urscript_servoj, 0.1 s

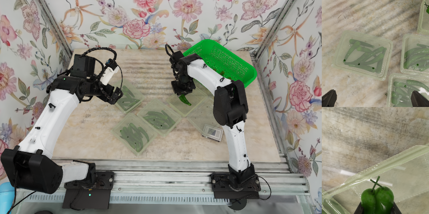R joints 28 130 113 -69 1 11, 406 -89 74, 7 2 -100, 29 -96 0, 29. L joints -9 74 69 -51 15 19, 318 211 230, 51 -33 -80, -55 -84 -1, 90. Camera -148 13 885, 51 0 -86, 1 -100 1
servoj([0.4836, 2.2716, 1.9750, -1.2000, 0.0095, 0.1937]) # right
rq_move(177) # right
servoj([-0.1616, 1.2871, 1.2102, -0.8878, 0.2538, 0.3397]) # left
rq_move(10) # left

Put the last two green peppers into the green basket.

servoj([0.4273, 2.2465, 2.0861, -1.3260, 0.0263, 0.1973]) # right
rq_move(181) # right
